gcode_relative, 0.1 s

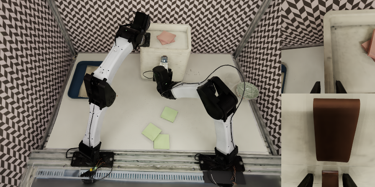R 482 -40 125, 95 -7 -31, -7 -100 1, 43. L 535 82 285, 76 -6 -64, -9 -100 0, 24. Camera -198 47 859, 57 4 -82, 3 -100 -2

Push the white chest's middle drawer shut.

T1 G91 G1 X-12.7 Y-1.3 Z-7.1 A0.1 B-0.1 C-0.2 S40.4
T2 G91 G1 X1.1 Y-0.8 Z0.5 A-0.1 B-0.3 C0.1 S24.1
